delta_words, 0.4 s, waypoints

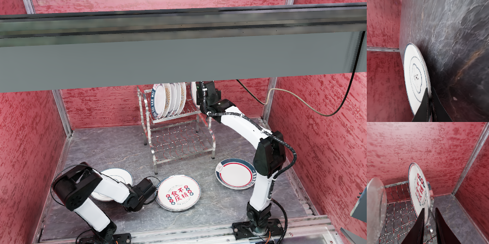R 114 667 1090, 13 21 97, 99 -6 -12, 21. L -265 1038 828, -41 56 72, 46 81 -37, 6. Camera 1076, 0 61 79, 100 0 0

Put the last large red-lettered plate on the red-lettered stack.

R left 4 down 4 away 12 tipaway 0 open 1 L left 2 down 9 near 2 tipaway 0 close 6
